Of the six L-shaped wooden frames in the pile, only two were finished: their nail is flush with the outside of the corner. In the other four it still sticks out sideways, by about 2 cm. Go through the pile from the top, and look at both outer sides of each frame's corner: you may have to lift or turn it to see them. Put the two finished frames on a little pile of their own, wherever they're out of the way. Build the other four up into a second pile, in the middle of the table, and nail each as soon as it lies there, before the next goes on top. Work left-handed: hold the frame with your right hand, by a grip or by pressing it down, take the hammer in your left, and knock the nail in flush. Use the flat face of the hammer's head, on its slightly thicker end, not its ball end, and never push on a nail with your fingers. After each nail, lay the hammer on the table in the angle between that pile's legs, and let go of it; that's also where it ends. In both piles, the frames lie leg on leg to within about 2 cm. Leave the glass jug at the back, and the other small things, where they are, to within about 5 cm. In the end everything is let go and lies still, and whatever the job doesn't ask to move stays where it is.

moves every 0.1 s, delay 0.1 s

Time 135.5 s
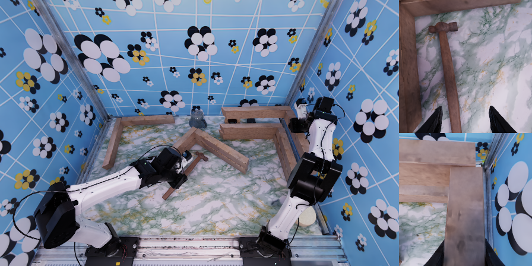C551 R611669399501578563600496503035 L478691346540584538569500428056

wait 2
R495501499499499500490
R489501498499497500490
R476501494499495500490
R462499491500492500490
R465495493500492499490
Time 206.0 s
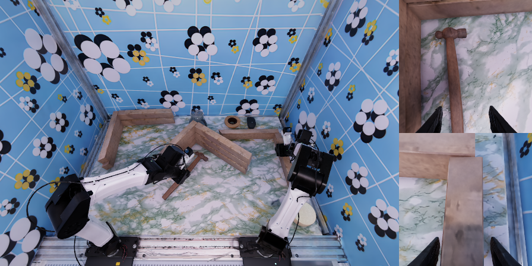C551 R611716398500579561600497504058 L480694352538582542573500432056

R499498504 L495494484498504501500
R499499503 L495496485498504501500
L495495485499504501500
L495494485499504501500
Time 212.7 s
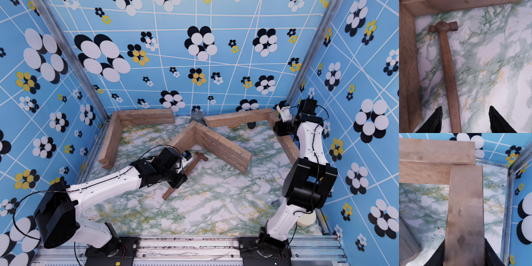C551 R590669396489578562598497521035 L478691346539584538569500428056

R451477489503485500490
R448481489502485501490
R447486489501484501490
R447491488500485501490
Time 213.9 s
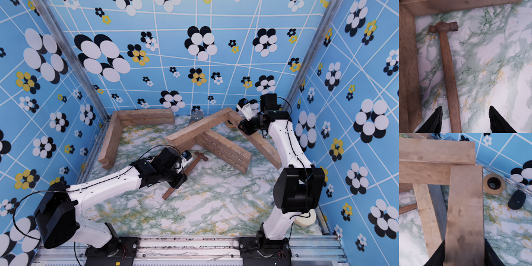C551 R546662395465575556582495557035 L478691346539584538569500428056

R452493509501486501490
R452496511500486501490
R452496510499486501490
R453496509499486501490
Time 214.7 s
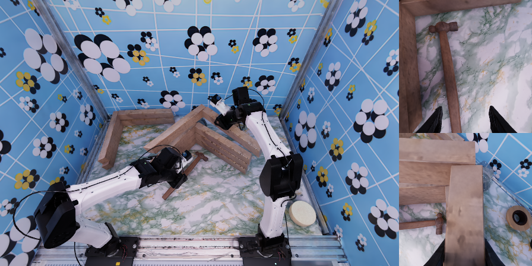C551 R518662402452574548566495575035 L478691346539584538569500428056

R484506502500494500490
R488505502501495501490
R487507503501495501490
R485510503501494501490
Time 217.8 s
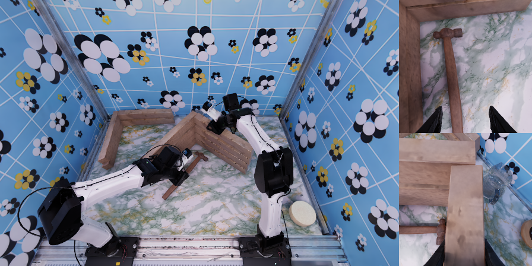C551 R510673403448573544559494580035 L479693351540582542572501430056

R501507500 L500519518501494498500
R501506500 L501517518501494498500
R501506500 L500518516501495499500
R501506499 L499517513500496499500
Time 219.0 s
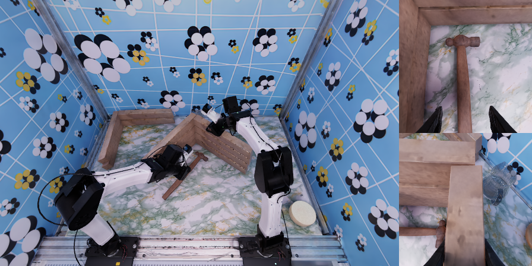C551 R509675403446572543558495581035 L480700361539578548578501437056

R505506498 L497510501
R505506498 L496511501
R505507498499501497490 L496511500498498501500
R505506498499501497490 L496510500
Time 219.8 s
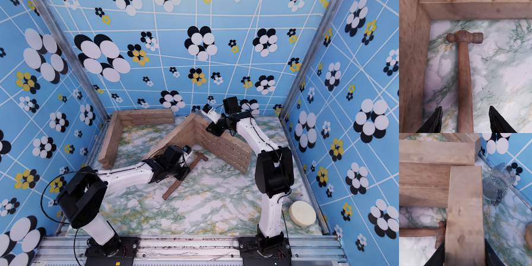C551 R509675403445571544559495581035 L479703362538579548579500438056

R503506498498500497490
R503506498498500498490
R503505498
R503505498
R502505497
R502505497
R502505497
R501505498
R501505498
R501504498
R501504498
R501504498
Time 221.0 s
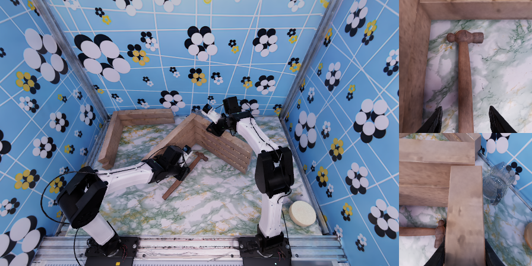C551 R510676403446572544559494581035 L479703362538579548579500438056

R500504498
R500504498 L503507505
R500504498 L507515510
R500504498 L511523516
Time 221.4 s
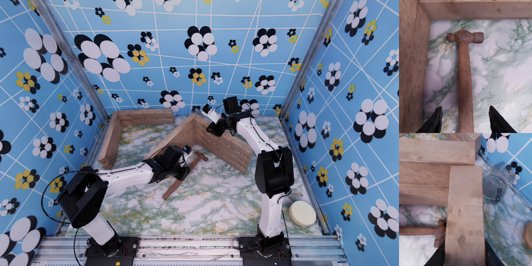C551 R510676403446572544559494581035 L479704362537580548579500439056

R500504498 L514521519
R500504498 L516511520502501498500
R500504498 L518501521504501497500
R499504498 L517498520505501496500
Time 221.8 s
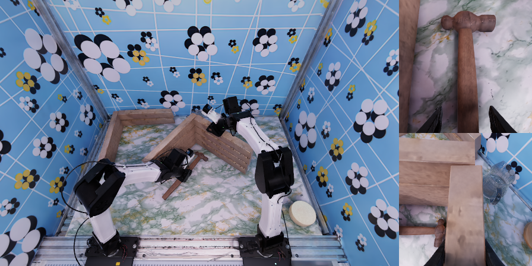C551 R510676403447572544558494581035 L480715365534583545579500439056

R499504499 L515499517504501497500
R500504499 L513501514503501498500
R500504499 L511497512503501498500
R499504499 L511496511503501498494
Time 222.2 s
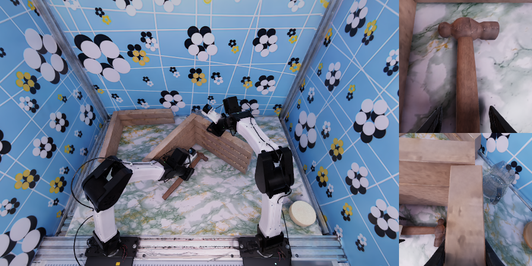C551 R510676403447572544558494581035 L483718368535582546579500439056

R499503499 L510496511503501498494
R499503499 L511498512503501498500
R500503499 L510499511503501498500
R500503499 L510497510502501498500
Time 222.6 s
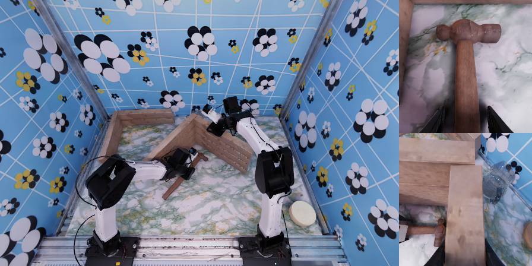C551 R510676403447572544558494581035 L484720370535581546579500439051

R500504499 L508495509502501498500
R499503499 L507495507
R499503499 L506495505
R499503499 L506495505
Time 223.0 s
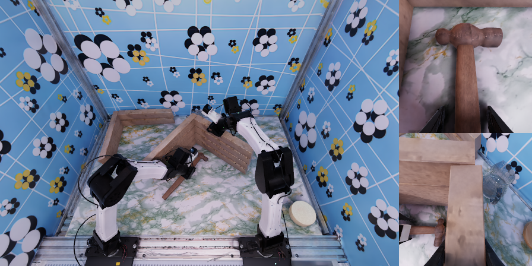C551 R510676403447572544558494581035 L485720371536581547580500439051

R499504499 L506495505
R499503499 L505496504
R500504499 L503497502
R500503500 L502498501
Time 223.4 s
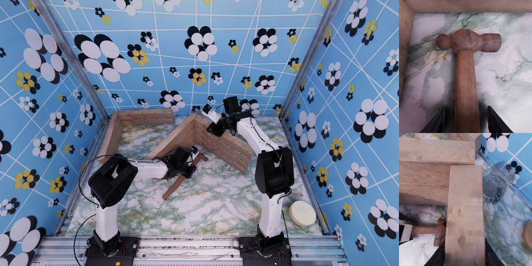C551 R510676403447572544558494581035 L486719372536580548580500439051

R500503499 L502499500
R499503499
R499503499
R500503500
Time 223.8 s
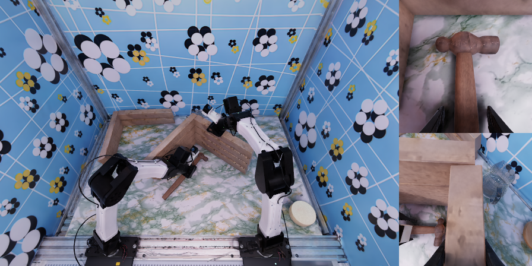C551 R510676403447572544558494581035 L486719372537580548579500439051

R500503500
R500503500 L500500500500500500460
R499503499 L500500500500500500460
R499503500 L500500500500500500469
R499503500 L500500500500500500475
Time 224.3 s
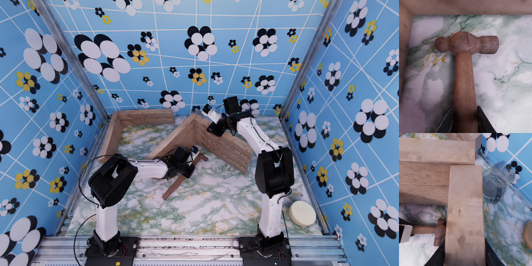C551 R510676403447572544558494581035 L487719372537580547579500439026

R500503500 L500500500500500500475
R500503500 L500500500500500500475
R500503500 L499490500
R499503500 L499480499
R499503500 L497460496
R500503500 L494441492
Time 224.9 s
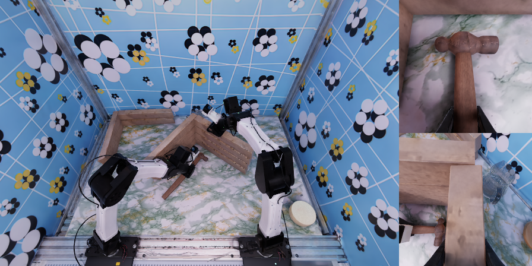C551 R510676403447572544558494581035 L486718372536581546579500439026

R500503500 L491424488
R500503500 L497429496505500496490
R500503500 L499425497507500494490
R500503500 L497425495506500495490
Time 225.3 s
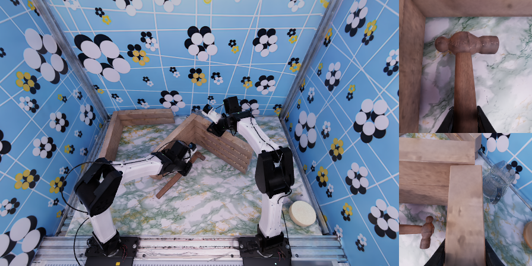C551 R510676403447572544558494581035 L483706368534584543579500439026

R500503500 L493421490505500496490
R500503500 L494412491506500496490
R500503500 L498428495507500495490
R500503500 L498429495506500495490
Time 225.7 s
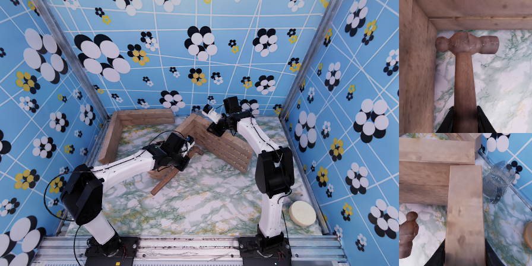C551 R510676403447572544558494581035 L481689365534583544579500439026

R500503500 L496441494504500497490
R500503501 L495443494504500497490
R500503501 L497451496505500496490
R500503501 L498461496506500495490
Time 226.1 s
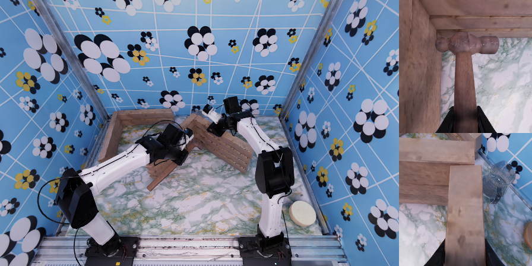C551 R510676403446572544558494581035 L480678364533584543579500439026

R500503501 L499468497506500495490
R500503501 L501470499507500495490
R500503501 L502469501508500494490
R500503501 L503468502508500493490
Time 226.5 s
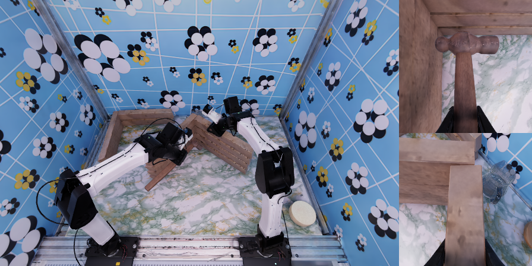C551 R510676403446572543558494581035 L479677363532585542579501439026

R500503501 L503470503508500494490
R500503501 L503477504506500495490
R500503501 L504488504504500497490
R500503501 L503498503
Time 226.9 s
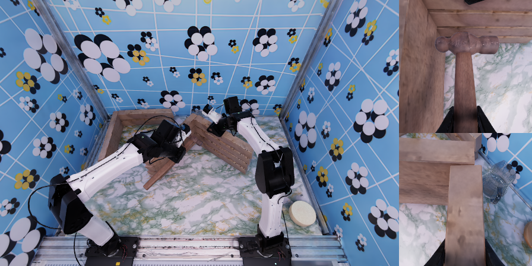C551 R511676403446572543558494581035 L479669363536581547579500439026

R500503501 L502502502
R500503501 L502502502
R500503501 L502503502
R500503501 L501503501
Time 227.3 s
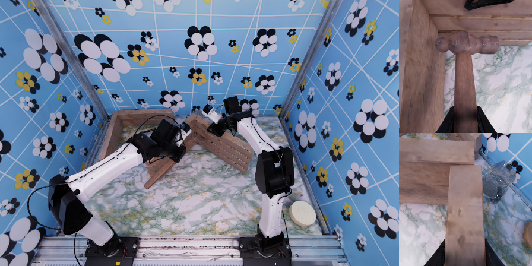C551 R511676403446572543558494581035 L479668364537580548579500439026

R500503501 L501503501
R500503501 L500504500
R500503502 L500504500
R500503501 L500504500
R500503502 L500504500
R500503502 L500504500
R500503502 L500504500
R500503502 L500504500
R500503502 L500504500
R500503502 L500503500
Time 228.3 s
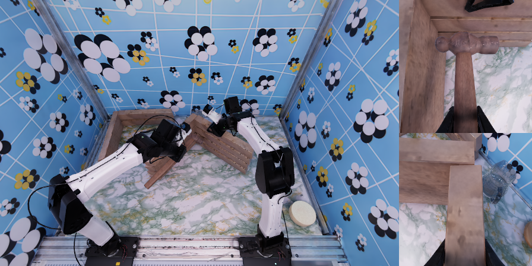C551 R511676402446572543558494581035 L479668364537580548579500439026

R500503502 L500502500
R500503502
R500503502
R500503502
R500503502 L499494500
R500503502 L498488501
R499503502 L494474505500499500490
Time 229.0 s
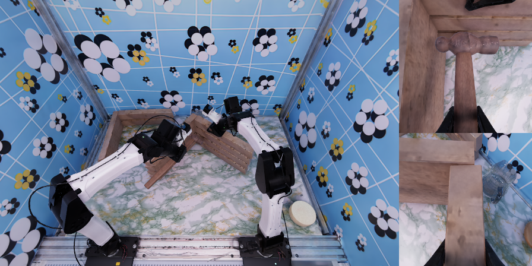C551 R511676402446572543558494581035 L479668364536580548579500439026

R500503502 L490461510
R500503502 L481456519500498501490
R499503502 L470460527499497503490
R499503502 L465478530497497505490
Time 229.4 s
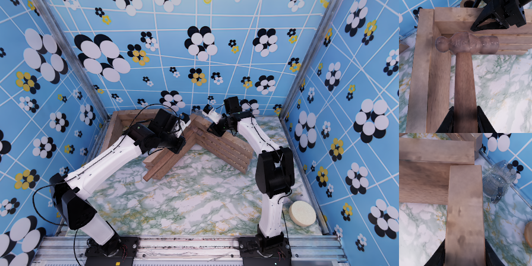C551 R511676402446572543558495582035 L478656370537578551580501440026

R499503502 L465493527495498506490
R499503503 L469502524493499506490
R500503503 L473503525494500505490
R499503503 L476499528496501503490
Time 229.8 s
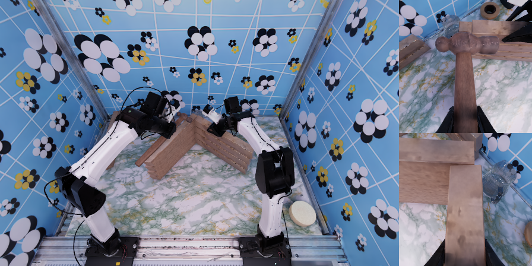C551 R511676402446572543558495582035 L467652383529580553584505445026

R499503503 L476496529497500502490
R499503503 L483496518497501501490
R499503503 L485500518497501501490
R499502503 L485505519496501502490
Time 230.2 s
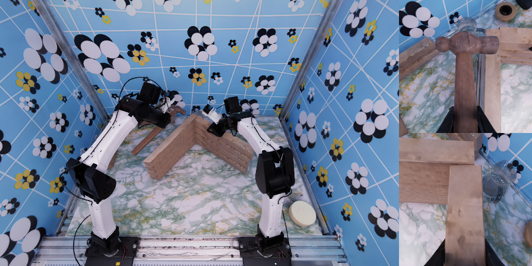C551 R511676402446572543558495582035 L460652395525581553585508448026

R499503503 L485506526497501501490
R499503503 L483516528497499501490
R499503503 L482523524496499502490
R499502503 L486524519496500501490
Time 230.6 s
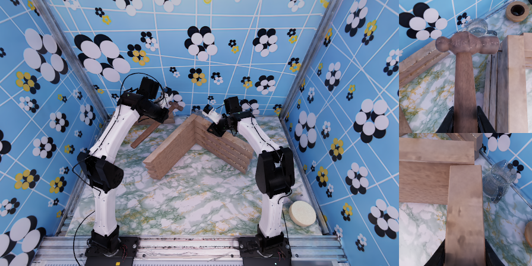C551 R511676402446572543558495582035 L456656405523582553585509449026

R499503503 L493512512
R499503503 L496508508
R499503503 L498505507502501498490
R499503503 L499507508502501497490
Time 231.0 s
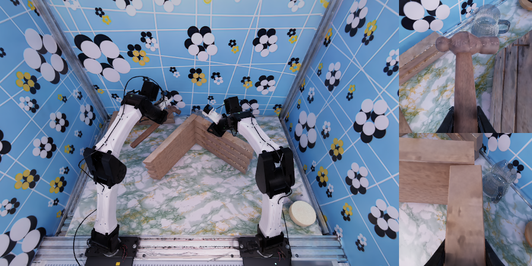C551 R511676402446573543558495582034 L453664409520584550586510449026

R499503503 L497509505
R499503503 L496504504
R499503503 L497500504502500497490
R499503504 L498499502502500497490
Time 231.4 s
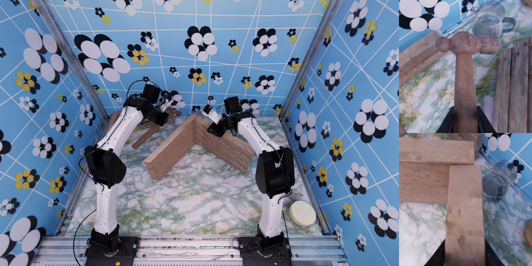C551 R511676402446573543558495582034 L453670411520585550586510449026

R499503504 L498499501502500497490
R499502504 L498499499
R499503504 L498496499
R499503504 L498489499502500497490
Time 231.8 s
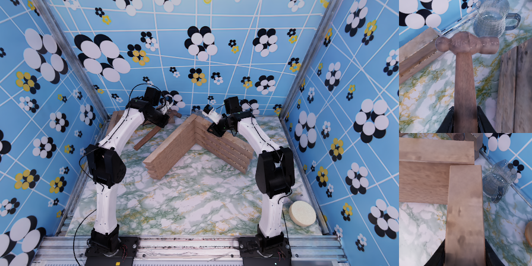C551 R511676402446573543558495582034 L453675412519585549586510449026

R499502504 L498484498503500497490
R499502504 L497483498503500497490
R499502504 L497484497502500497490
R499502504 L497484496502500497490
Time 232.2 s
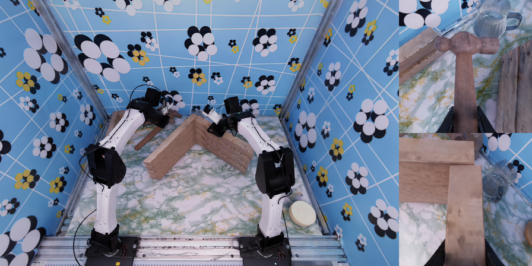C551 R511676402446573543558495582034 L453675413520585550586510449026

R499502504 L497485496
R499503504 L497485496
R499503504 L498485496
R499502504 L500488496
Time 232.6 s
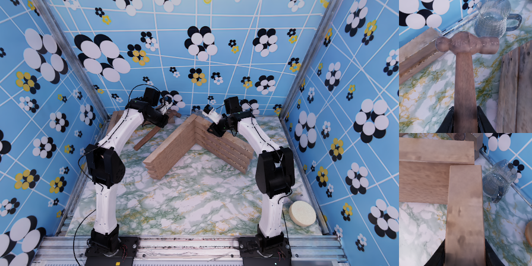C551 R511676402446573542558495582034 L452674413520584550586509450026

R499503504 L501493497
R499502504 L501500498
R499502504 L501505499
R499502504 L501506500
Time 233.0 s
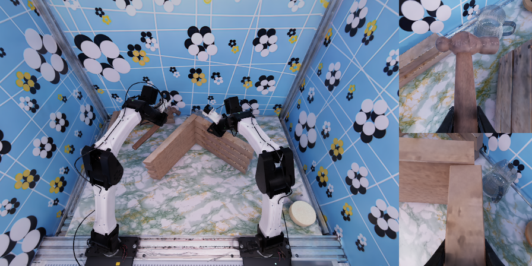C551 R511676402446573542558495582034 L452670412522583552586509449026

R499503504 L500506500
R499502504 L501505500
R499502504 L500505500
R499502504 L500505500
R499502504 L500505500
R499502504 L500505500
R499502504 L500505500
R499502504 L500505500
R499502504 L501504500
R499502504 L500505500
R499502504 L500504500
R499502505 L500504501
R499503504 L500504501
R499502505 L502504500
R499502505 L504503499499501501490
R499502505 L509501497500502501490
R499502505 L511500497500503501490
R499502505 L512498497
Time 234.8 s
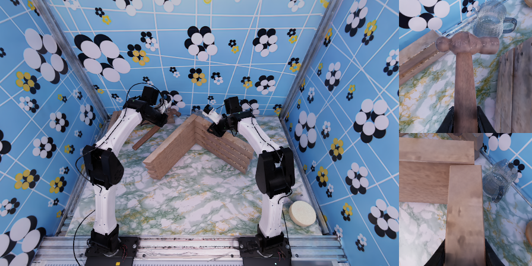C551 R511676402446573542558496582034 L453672412522584550586509449026

R499502505 L511498497
R499502505 L509497498501502500490
R499503505 L508496498
R499502505 L507496499
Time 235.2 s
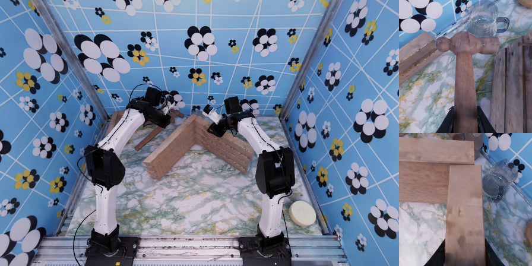C551 R511676402446573542558496582034 L456672410523584549584508447026

R499502505 L508496498501502500490
R499502505 L507496498
R499502505 L505496499
R499502505 L503496500
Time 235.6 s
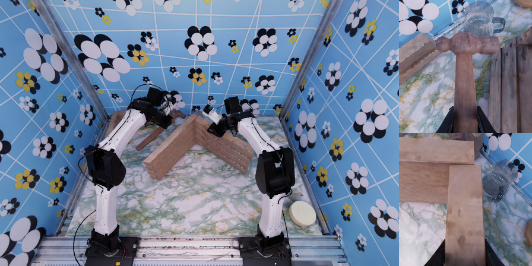C551 R511676402446573542558496582034 L458672410524584549583508445026

R499502505 L502496501
R499502505 L501496501
R499502505 L502496501
R499502505 L502495501
R499502505 L501495501
R499502505 L501495501
R499502505 L500496502
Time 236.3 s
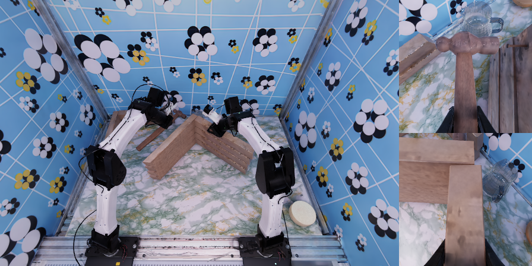C551 R511676402446573542558496582034 L459672409524584549583508445026

R499502505 L500497501
R499502505 L500498501
R499502505
R499502505
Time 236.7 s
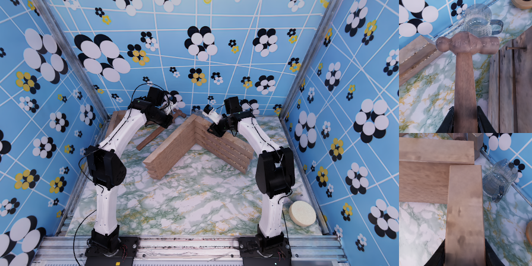C551 R511676402446573542558496582034 L459671410524583549583509445026

R499499505 L497500502
R498496506501502499490 L495500503
R498496506501503499490 L491499506
R498495506501503499490 L490499507
R498495506502503499490 L488499507
R498495506502503500490 L488500505
R498495506502503500490 L489501504
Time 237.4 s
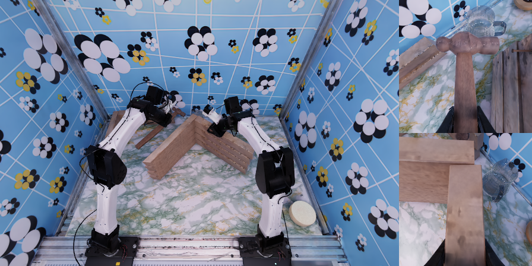C551 R511676401446573542558496582034 L457671412523583550583510445026

R498495507502504500490 L492501504
R498497507502503500490 L494501503
R498498507502503500490 L496501501
R498499507502503500490 L497501500
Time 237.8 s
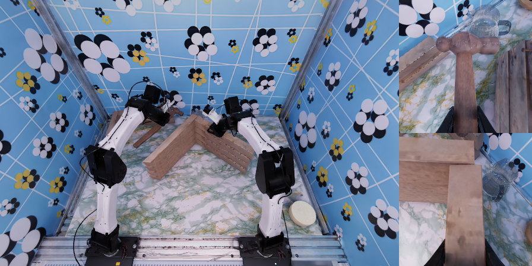C551 R511676401446573542558496582034 L455671413523583550583510445026

R498500507502503500490
R498500507502503500490
R498500507502503500490
R498501507502503500490
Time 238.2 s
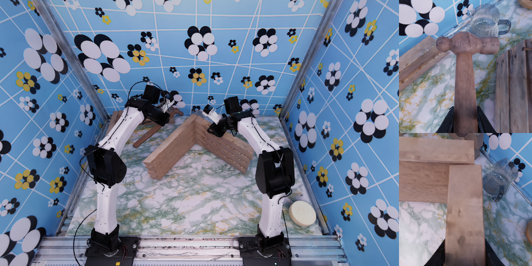C551 R511676401446573542558496582034 L455671413523583550583510445026

R498500507502503500490
R498500507502503500490
R498500507502503500490
R498501507502503500490
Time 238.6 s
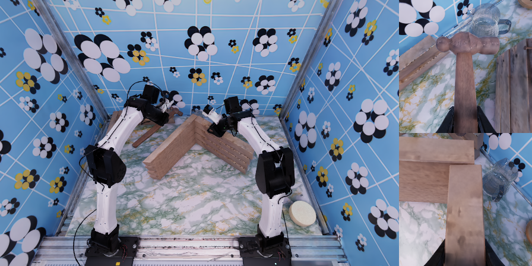C551 R511676401446573542558496582034 L454671413524583549583509445026

R498500507502503500490
R498500507502503500490
R498498507502503500490
R498495507502503500490
R498491507502503500490
R498485507502503500490
R498483507502503500490
R498481507502503500490
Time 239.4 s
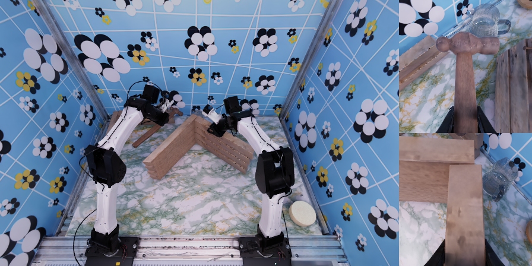C551 R511676401447574541558496581034 L454671413524583549583509445026

R498482507503503501490
R498482507504503501490
R498482507504503501490
R498481507505503501490
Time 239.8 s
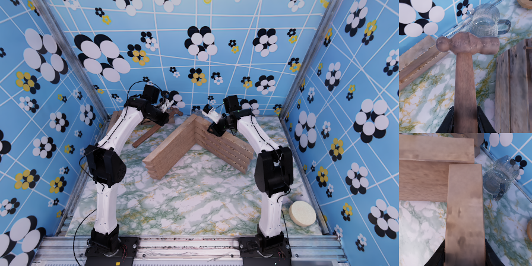C551 R511676401447575540558497581034 L454671413524583549583509445026

R498481507505503501490
R498481507505503501490
R498482507505502501490
R498483507505502502490
R498483507505501503490
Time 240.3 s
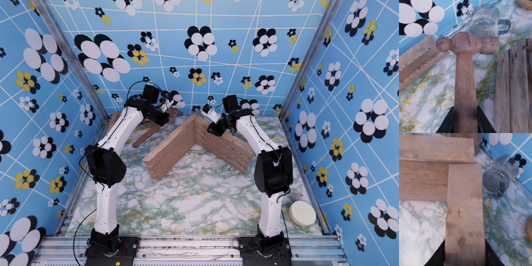C551 R511675401449576540559497581034 L454671413524583549583509445026

R498484507505501503490
R499484507506500503490
R499484507506500502490
R498485506506499502490
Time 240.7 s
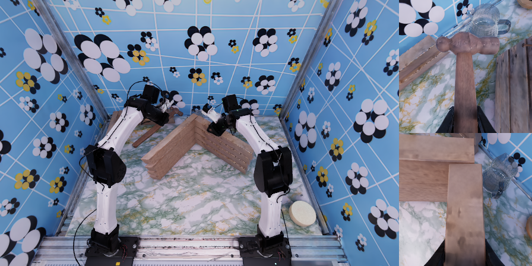C551 R511675401450576541561497580034 L454671413524583549583509445026

R496485505505499503490
R496486504505498503490
R495486504505498503490
R495486503505497503490
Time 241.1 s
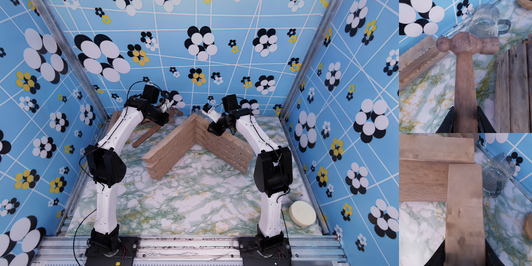C551 R511675402451577542562496579034 L454671413524583549583509445026

R495486503505497503490
R495488502504497503490
R495491500503497503490
R496493498502497502490
